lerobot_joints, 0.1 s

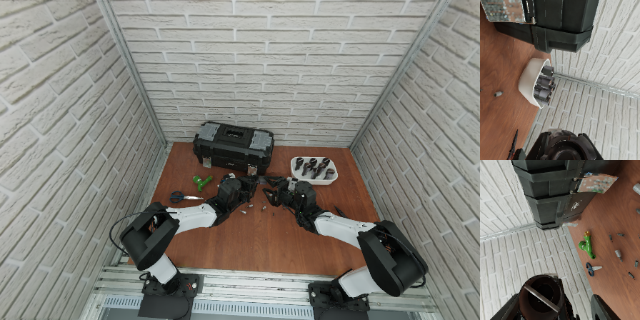R joints 30 88 37 37 -17 99, 358 -42 178, 65 72 -24, -33 -1 -95, 64. L joints -40 94 45 35 -4 -100, 372 4 186, 78 -58 -24, 30 0 96, 24. Camera -93 37 870, 64 5 -77, 6 -100 -1
{"right_j1.pos": 30.3, "right_j2.pos": 88.0, "right_j3.pos": 37.2, "right_j4.pos": 37.1, "right_j5.pos": -17.3, "right_j6.pos": 98.8, "right_grip.pos": 68, "left_j1.pos": -39.9, "left_j2.pos": 93.6, "left_j3.pos": 45.3, "left_j4.pos": 34.6, "left_j5.pos": -3.7, "left_j6.pos": -100.5, "left_grip.pos": 26}

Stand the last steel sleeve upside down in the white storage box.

{"right_j1.pos": 31.1, "right_j2.pos": 92.6, "right_j3.pos": 42.0, "right_j4.pos": 38.6, "right_j5.pos": -16.1, "right_j6.pos": 99.4, "right_grip.pos": 63, "left_j1.pos": -39.9, "left_j2.pos": 93.6, "left_j3.pos": 45.3, "left_j4.pos": 34.6, "left_j5.pos": -3.7, "left_j6.pos": -100.5, "left_grip.pos": 0}
